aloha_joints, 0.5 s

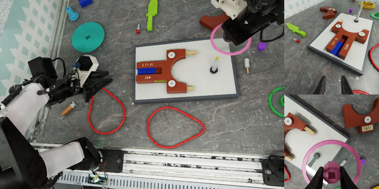R joints 26 101 88 -57 -5 -13, 357 -116 163, 26 22 -94, 63 -78 -1, 28. L joints 24 76 33 -33 61 76, 256 259 109, 47 -75 -47, -85 -53 -1, 22. Camera -1 3 712, 31 21 -93, 7 -98 -20
[0.415, 1.323, 0.573, -0.580, 1.070, 1.322, 0.23, 0.448, 1.767, 1.535, -1.001, -0.093, -0.225, 0.30]

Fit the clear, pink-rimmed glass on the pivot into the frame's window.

[0.415, 1.323, 0.573, -0.580, 1.069, 1.322, 0.23, 0.546, 1.676, 1.443, -0.987, -0.094, -0.229, 0.00]
